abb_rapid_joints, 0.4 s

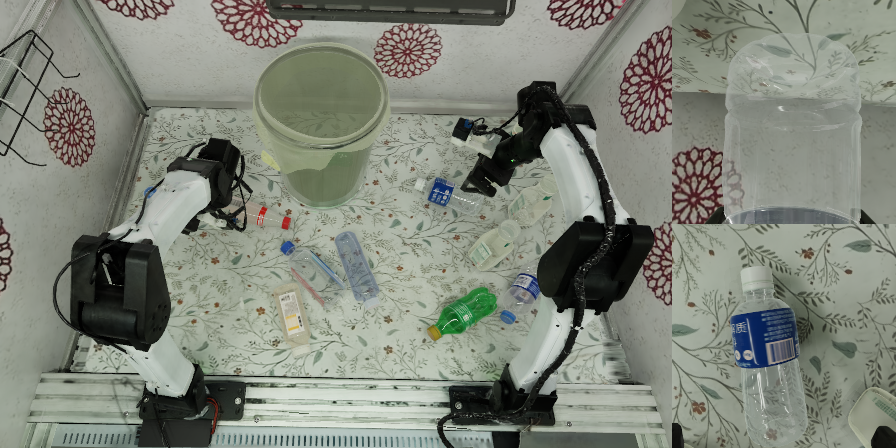R joints -3 122 115 -70 -20 -62, 464 -273 146, 24 31 -92, 87 -49 6, 94. L joints -8 106 77 -57 -50 89, 363 384 126, 16 75 -65, -99 14 -8, 58. Camera -25 38 860, 44 -1 -90, 1 -100 2
T_ROB_R: MoveAbsJ [-3.1,122.2,114.7,-70.3,-19.5,-61.6], vmax, fine, tool0;
T_ROB_R: g_MoveTo 93.7;
T_ROB_L: MoveAbsJ [-7.8,106.0,76.9,-57.1,-49.6,89.4], vmax, fine, tool0;
T_ROB_L: g_MoveTo 58.3;

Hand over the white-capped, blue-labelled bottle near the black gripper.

T_ROB_R: MoveAbsJ [-1.3,130.3,122.5,-78.3,-16.8,-66.8], vmax, fine, tool0;
T_ROB_R: g_MoveTo 94.0;
T_ROB_L: MoveAbsJ [-7.4,109.1,73.2,-52.9,-52.1,90.3], vmax, fine, tool0;
T_ROB_L: g_MoveTo 45.3;
